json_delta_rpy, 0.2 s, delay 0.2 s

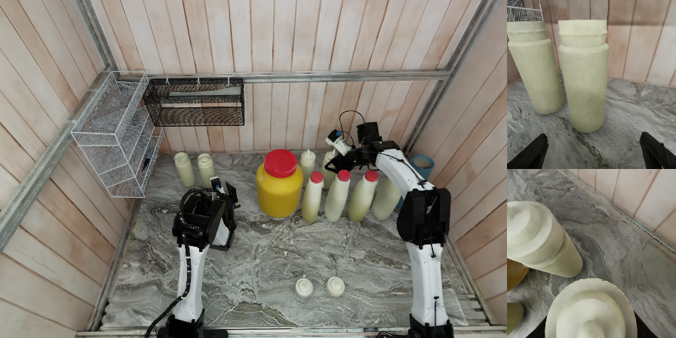R 578 -148 125, 44 53 -73, 73 -68 -5, 56. L 505 295 58, 93 36 -10, 36 -93 -1, 90. Camera -139 101 911, 66 4 -75, 3 -100 -3

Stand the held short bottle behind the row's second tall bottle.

{"right": {"position": {"x": -2.9, "y": -1.7, "z": -7.5}, "rotation": {"roll": -0.5, "pitch": 1.4, "yaw": -0.5}, "grip": 0.17}, "left": {"position": {"x": 0.3, "y": 0.5, "z": -0.3}, "rotation": {"roll": 0.0, "pitch": 0.1, "yaw": -0.2}}}
